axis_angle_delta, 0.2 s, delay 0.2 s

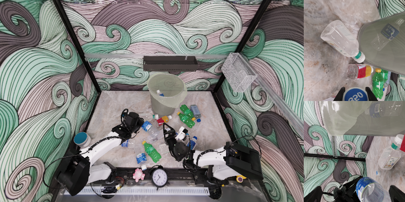R 239 -27 193, 93 36 -2, 3 -13 -99, 90. L 317 130 148, 72 -32 -62, 42 -51 75, 29. Camera -129 54 890, 65 0 -76, 0 -100 0

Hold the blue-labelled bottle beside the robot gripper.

right position: -2.1 -0.3 -1.9; rotation: 0.88 0.37 -0.28 4.4; gripper: 9.2
left position: 0.7 -0.3 2.1; rotation: -0.60 -0.29 0.75 13.9; gripper: 0.0
